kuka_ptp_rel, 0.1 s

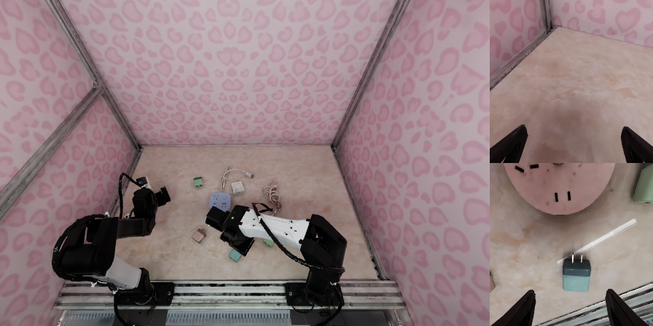R joints 63 99 72 -60 4 96, 156 -28 80, 8 2 -100, -54 -84 -6, 66. L joints 2 90 24 39 -13 -11, 389 359 78, 86 26 -44, 33 -94 8, 93. Camera -114 -64 891, 64 1 -77, 0 -100 -1

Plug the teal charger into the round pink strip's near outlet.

R: PTP_REL {A1 0.27, A2 0.24, A3 0.20, A4 0.04, A5 -0.43, A6 0.68}
R: GRIP(65.6)
